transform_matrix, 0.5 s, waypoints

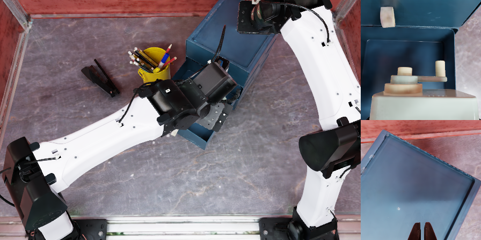R 472 -180 272, 56 -6 -82, -8 -100 2, 3. L 293 -60 189, 48 -28 -83, -53 -85 -2, 78. Camera -18 0 822, 39 1 -92, -1 -100 -1
right matrix: 0.823 -0.076 0.563 0.472 -0.052 -0.997 -0.059 -0.180 0.565 0.019 -0.825 0.272; gripper: 0.003
left matrix: 0.702 -0.530 0.476 0.293 -0.450 -0.848 -0.281 -0.060 0.552 -0.017 -0.833 0.189; gripper: 0.078

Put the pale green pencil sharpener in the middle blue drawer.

right matrix: 0.821 -0.071 0.567 0.472 -0.050 -0.997 -0.054 -0.180 0.569 0.016 -0.822 0.272; gripper: 0.002
left matrix: 0.666 -0.558 0.496 0.319 -0.452 -0.830 -0.326 -0.044 0.594 -0.007 -0.805 0.201; gripper: 0.038
